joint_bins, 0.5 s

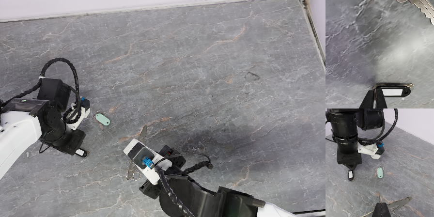R joints 67 80 44 10 23 5, 225 49 191, 69 61 -39, 69 -72 9, 2. L joints -12 104 65 -54 -1 18, 294 247 28, -5 3 -100, -50 -87 0, 3. Camera 127 3 741, 33 -3 -94, -11 -99 0

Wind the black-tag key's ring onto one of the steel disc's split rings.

125 130 116 155 119 84 0 125 118 140 105 128 125 0
